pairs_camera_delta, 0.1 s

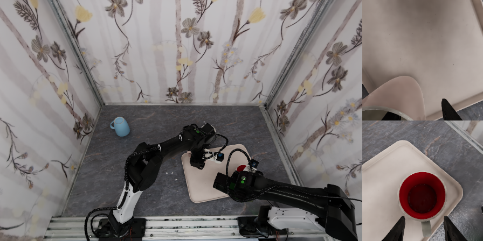R 284 268 810, 38 1 92, 83 44 -35, 51. L 102 214 885, 25 67 70, -25 74 -63, 51. Camera 900, 2 -63 -77

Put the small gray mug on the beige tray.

R: position x=+0 y=+0 z=+0 rotation rx=-0.1 ry=+0.0 rz=+0.0 grip=-5 | L: position x=-8 y=-5 z=-7 rotation rx=+0.0 ry=-1.4 rz=-0.1 grip=+40
